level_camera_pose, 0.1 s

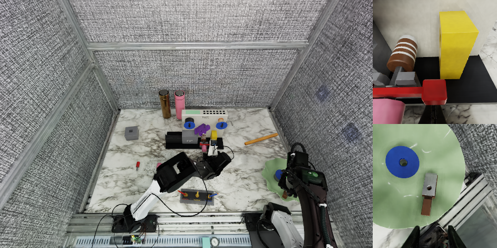R 468 745 233, 42 90 12, 75 -27 -60, 33. L 138 867 501, 0 40 92, 100 4 -1, 4. Camera 887, 0 78 63, 100 1 0
R617686308542590512575473440033 L535717375500540592600504499004

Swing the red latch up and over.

R617686308542590512575473440034 L535704376501538593600501499003
